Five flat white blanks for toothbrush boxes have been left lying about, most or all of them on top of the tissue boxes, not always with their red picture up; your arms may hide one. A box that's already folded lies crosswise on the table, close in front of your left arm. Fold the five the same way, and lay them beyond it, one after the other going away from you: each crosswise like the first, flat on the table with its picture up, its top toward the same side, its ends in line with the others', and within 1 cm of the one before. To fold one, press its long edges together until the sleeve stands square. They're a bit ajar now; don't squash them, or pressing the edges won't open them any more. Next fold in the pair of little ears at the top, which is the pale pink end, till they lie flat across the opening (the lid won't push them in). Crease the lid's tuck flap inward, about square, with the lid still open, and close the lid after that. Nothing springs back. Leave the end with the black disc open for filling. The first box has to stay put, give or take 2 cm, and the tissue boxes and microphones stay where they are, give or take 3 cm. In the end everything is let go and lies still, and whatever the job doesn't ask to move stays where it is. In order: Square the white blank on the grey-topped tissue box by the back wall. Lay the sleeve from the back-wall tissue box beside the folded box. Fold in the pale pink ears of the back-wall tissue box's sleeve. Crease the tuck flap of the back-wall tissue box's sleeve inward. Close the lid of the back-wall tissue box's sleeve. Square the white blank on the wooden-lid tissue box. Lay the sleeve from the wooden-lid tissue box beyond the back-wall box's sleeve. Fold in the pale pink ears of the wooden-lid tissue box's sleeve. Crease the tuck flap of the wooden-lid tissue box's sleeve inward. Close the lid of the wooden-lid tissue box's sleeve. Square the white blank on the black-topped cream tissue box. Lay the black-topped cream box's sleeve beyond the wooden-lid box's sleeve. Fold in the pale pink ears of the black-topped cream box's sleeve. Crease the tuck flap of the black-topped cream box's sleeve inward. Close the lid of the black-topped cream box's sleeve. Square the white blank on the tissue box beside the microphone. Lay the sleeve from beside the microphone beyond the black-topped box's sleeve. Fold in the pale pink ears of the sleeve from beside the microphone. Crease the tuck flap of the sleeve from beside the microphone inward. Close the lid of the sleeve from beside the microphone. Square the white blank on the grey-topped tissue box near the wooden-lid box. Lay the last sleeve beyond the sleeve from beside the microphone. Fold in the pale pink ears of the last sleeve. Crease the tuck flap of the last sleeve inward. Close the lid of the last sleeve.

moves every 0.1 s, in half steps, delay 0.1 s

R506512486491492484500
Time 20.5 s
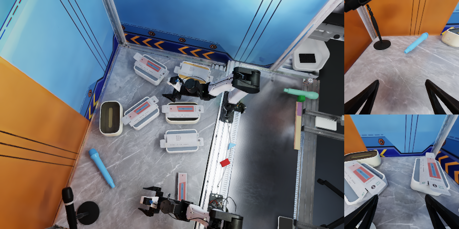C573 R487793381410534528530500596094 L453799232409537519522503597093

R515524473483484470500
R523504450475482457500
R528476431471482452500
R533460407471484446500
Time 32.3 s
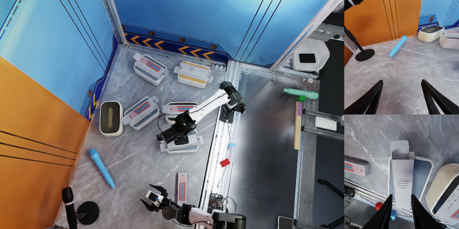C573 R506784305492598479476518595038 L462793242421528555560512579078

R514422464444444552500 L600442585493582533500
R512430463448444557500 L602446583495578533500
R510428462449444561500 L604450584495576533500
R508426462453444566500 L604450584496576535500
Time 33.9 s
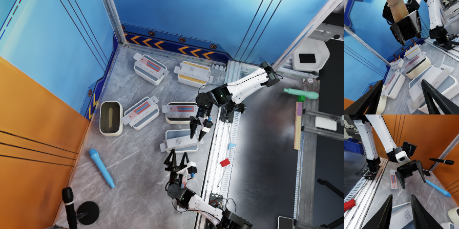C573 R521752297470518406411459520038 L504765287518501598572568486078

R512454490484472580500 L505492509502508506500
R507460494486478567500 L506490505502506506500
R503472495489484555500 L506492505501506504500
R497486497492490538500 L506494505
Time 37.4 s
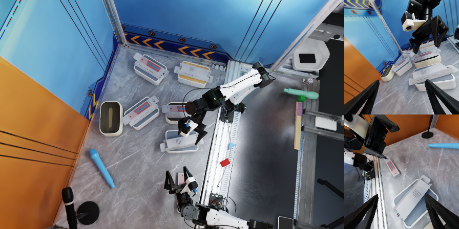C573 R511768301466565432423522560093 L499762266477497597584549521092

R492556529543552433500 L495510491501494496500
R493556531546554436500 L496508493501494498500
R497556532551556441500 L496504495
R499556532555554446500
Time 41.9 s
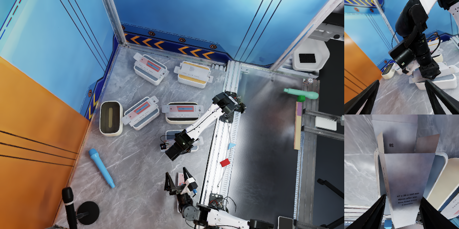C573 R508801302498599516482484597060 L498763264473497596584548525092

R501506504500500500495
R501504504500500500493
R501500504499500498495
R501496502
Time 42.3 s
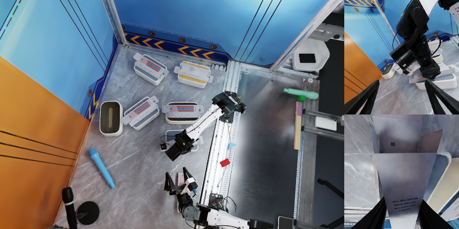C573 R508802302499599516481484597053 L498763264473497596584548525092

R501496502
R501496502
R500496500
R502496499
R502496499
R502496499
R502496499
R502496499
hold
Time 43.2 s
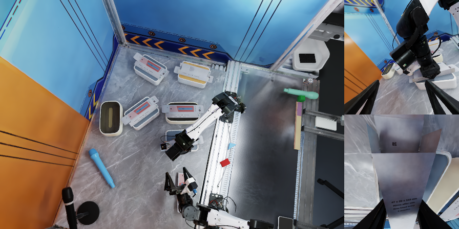C573 R508802303499599517481483597053 L498763264473497596584548525092

hold
R499496498
R499496498
R499498496
R502496491489500499508
R504496486480500496508
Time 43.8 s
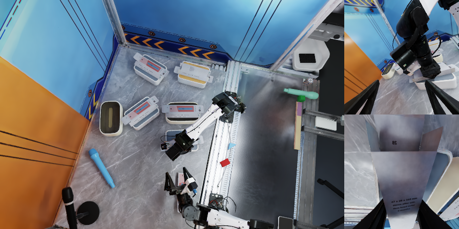C573 R509802302500599516481484597055 L498763264473497596584548525092

R503494489474500495509
R500492494472500498505
R496488499478500502500
R492488500483502505500
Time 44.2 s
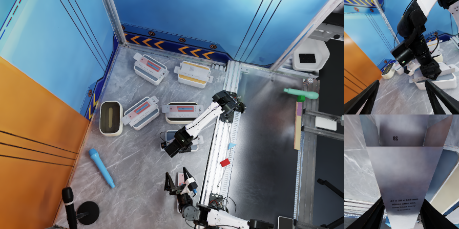C573 R509802303504600506482495598064 L498763264473497596584548525092

R493490498489500505500
R495494497493500504500
R497496497495500504500
R497496497495500506500
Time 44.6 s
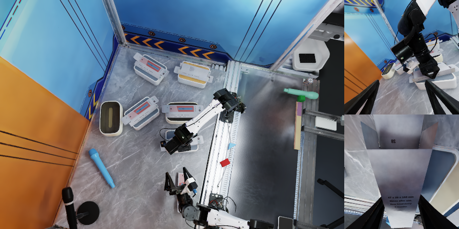C573 R509801303504600503482497598064 L498763264473497596584548525092

R495496497495500506500
R496494499495500506475
R495494497497500505475
R498494499497500503486
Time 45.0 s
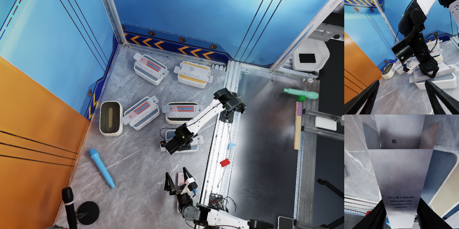C573 R509801303502600502482498598048 L498763264473497596584548525092

R498498499498500501492
R500500500500500500492
R500500500500500500492
R502490501
R503480503501500498490
R502470501
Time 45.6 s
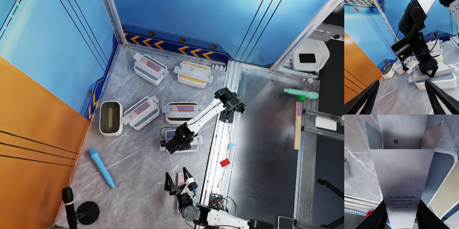C573 R509800303502600502482499598048 L498763264473497596584548525092

R500458500500500500490
R498466499
R501478502
R503488503
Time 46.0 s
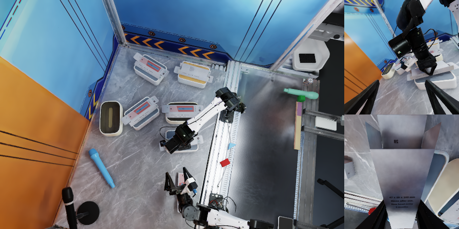C573 R508797302501600501482499598048 L498763264473497596584548525092

R502490501
R500490500
R500490500
R499494498
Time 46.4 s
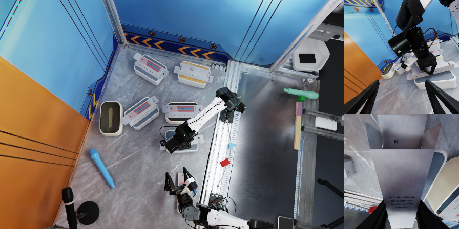C573 R508796303501600501482499598048 L498764264473497596584548525092

hold
hold
hold
hold
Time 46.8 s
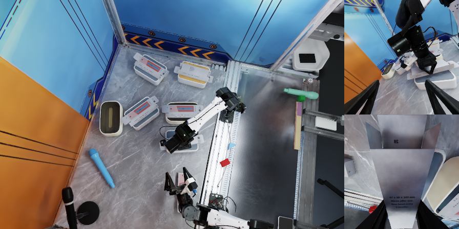C573 R509795303502600501482499598048 L498764264473497596584548525092

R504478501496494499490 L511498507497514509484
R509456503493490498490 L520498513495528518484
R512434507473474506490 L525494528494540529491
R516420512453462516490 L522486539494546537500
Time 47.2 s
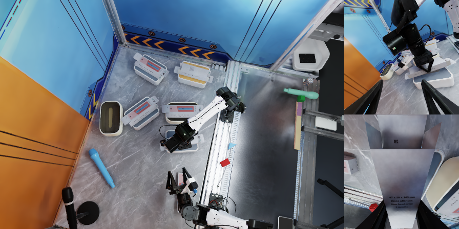C573 R509791303501600497478503597047 L500766266481499598585550517078

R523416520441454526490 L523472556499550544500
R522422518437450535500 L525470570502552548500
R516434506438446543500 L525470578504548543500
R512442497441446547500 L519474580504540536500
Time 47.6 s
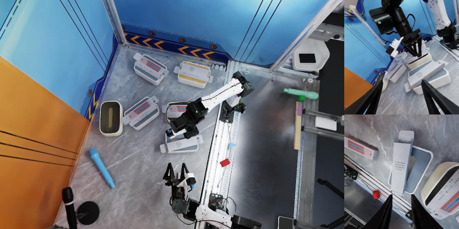C573 R514776311489594468458525587038 L501767275505501600579561496078

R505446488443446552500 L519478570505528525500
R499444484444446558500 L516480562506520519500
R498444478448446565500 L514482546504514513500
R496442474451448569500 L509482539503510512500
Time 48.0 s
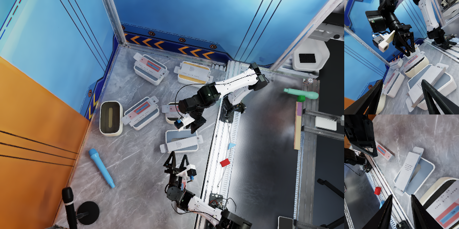C573 R517767313476576439431531566038 L504766286520501598573567485078

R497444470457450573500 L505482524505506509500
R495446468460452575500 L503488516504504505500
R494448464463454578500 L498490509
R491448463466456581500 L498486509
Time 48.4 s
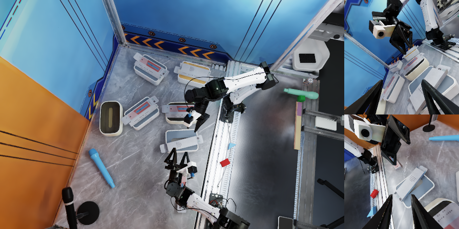C573 R518761311468554422412515546038 L505766287521501598571568484078

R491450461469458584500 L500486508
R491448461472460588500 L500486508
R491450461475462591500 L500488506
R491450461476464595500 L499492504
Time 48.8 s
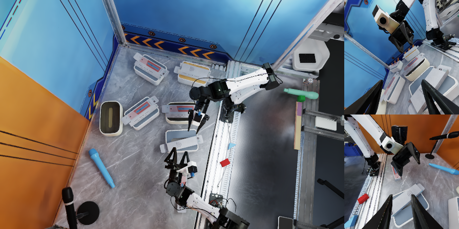C573 R517757307467534412406489532038 L505765288522500598570569484078

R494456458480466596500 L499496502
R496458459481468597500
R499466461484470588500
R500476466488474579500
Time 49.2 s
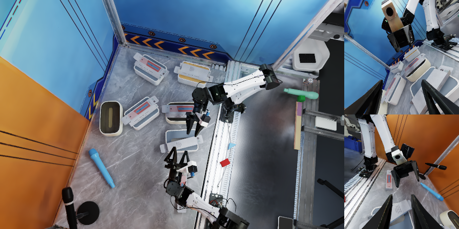C573 R516753302470514406414454521038 L505764288522500598570570484078

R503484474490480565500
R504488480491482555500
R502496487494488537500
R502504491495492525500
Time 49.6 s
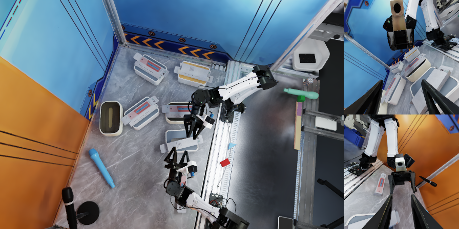C573 R515751299475504403427434516038 L505764288522500598570570484078

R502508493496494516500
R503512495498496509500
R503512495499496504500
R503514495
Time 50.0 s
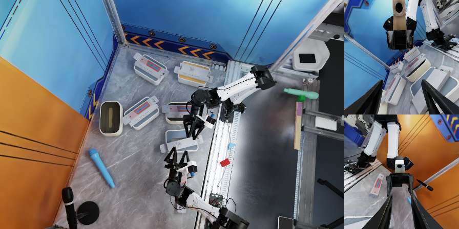C573 R515750299476502403431430516038 L505764288522500598570570484078

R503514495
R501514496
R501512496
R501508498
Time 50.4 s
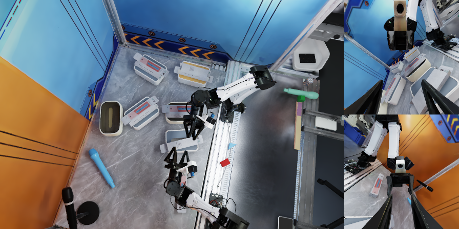C573 R515751299477501403431430516038 L505764288522500598570570484078

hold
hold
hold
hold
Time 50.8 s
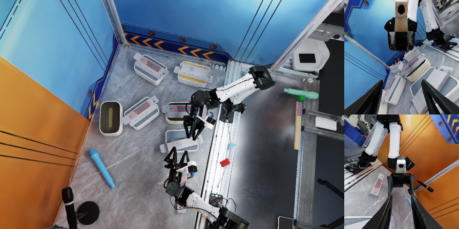C573 R515751298477501403431429515038 L505764288522500598570570484078

hold
hold
R494510502500508479500 L490500488497486488516
R488516503503514460500 L481502478496472478516
R485524505505522438524 L479502442497460468509
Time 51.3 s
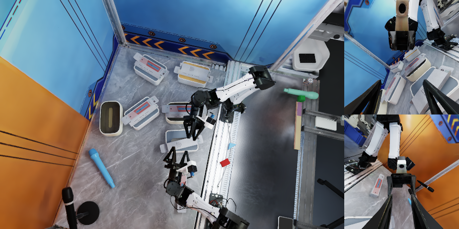C573 R515753298477502403428433516038 L504764288518500598573567487092

R484526509507528425524 L480506410499452463500
R482522510510534420536 L472510391501448462500
R483522511510536416523 L471510394502450466500
R483530511514540414522 L475512416504458470500
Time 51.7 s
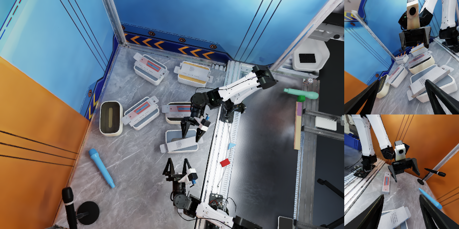C573 R514757298468516407411461524083 L500762273492498600582557508092

R484540515518540411511 L481516435505462474500
R486544517522542412506 L492520461502474479500
R487546519524544413500 L499520475502482485500
R489552518527546417500 L500518485501490489500
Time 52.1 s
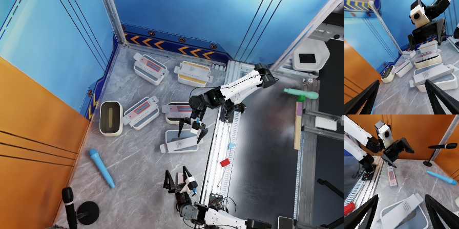C573 R511762299464538415408496538093 L498761266477496597583551521092

R492556521530548418500 L499520490500492492500
R490554524535550421500 L498518492498494492500
R491552526538552424500 L498516492498494494500
R493550527542552429500 L500514492
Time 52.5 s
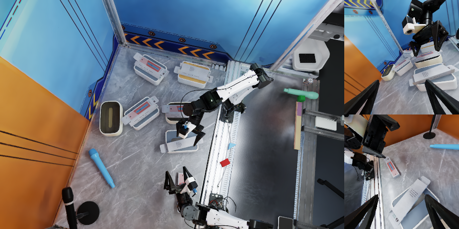C573 R509770300467564430421522557093 L498762265475497597584549523092

R498550530545552433500 L500512494
R501550533550554437500 L500510494
R502550535553554440500 L501508496
R502550535559552447500 L499504498
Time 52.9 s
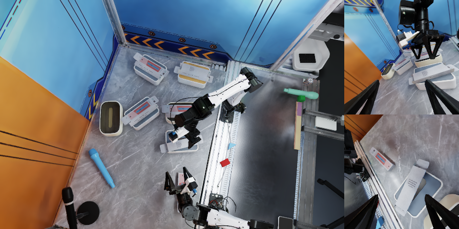C573 R508777300478586453445529578093 L498763265474498596584548524092

R504550534562552450500
R507548531561544459500
R511544530556538465500
R513538530548530473500
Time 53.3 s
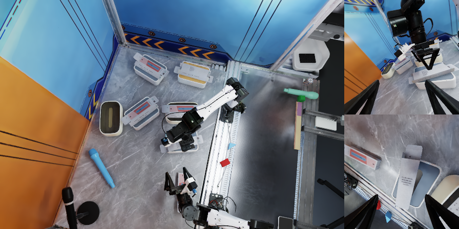C573 R506786300492598481467515593093 L498764264473498596584548525092

R511530524542522479500
R512520519531514485500
R510512514523508487500
R509502516516504491500
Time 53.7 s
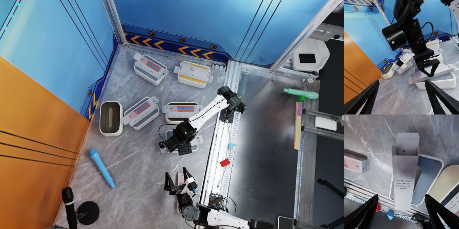C573 R507791299499600496475504597093 L498764264473498596584548525092

R507496517511504495500
R507494517510502497500
R506492515508502498500
R506492515508502498500
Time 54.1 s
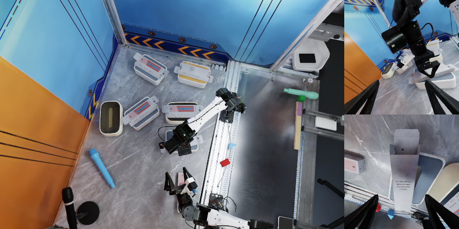C573 R507791300501600498475502597093 L498764264473498596584548525092

R506492515508502498500
R505492511506500498500
R502494508
R501498504
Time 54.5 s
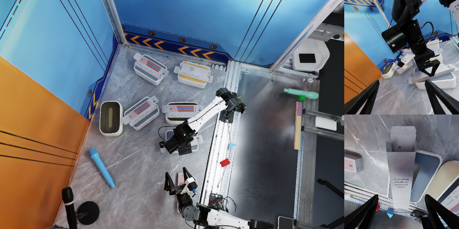C573 R508790301501600500476500597093 L498764264473498596584548525092

hold
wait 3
R498506494494500500500
R499514490487500500500
R497526490487500500492
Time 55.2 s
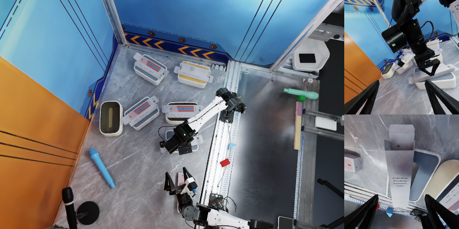C573 R508791301502600501476500597093 L498764264473498596584548525092

R498534494489500499492
R498532494490500501491
R497532497492500502495
R496530499492500502493
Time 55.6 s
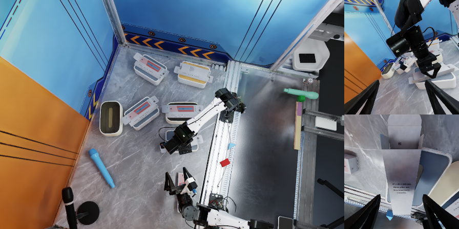C573 R508797301503600499476501597082 L498764264473498596584548525092

R495526497492500502495
R496520499492500502493
R498518501494500502495
R500512500494500500492
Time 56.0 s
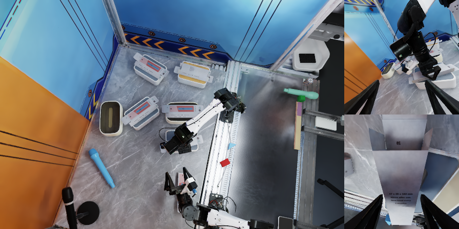C573 R508801301503600499476502597073 L498764264473498596584548525092

R500506500494500500494
hold
hold
hold
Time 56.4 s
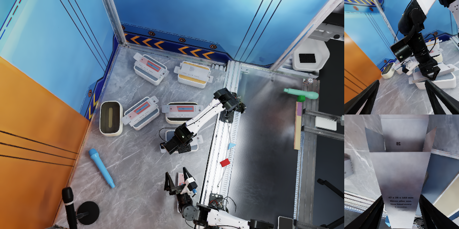C573 R508802301503600498476502597068 L498764264473498596584548525092

hold
R502500501496498501493
R499494498496498501493
R499492498
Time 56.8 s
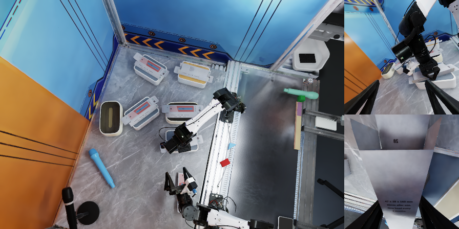C573 R509803301504600498476503597062 L498764264473498596584548525092

R497488497
R498490499
R500494500
R500498500501500502478
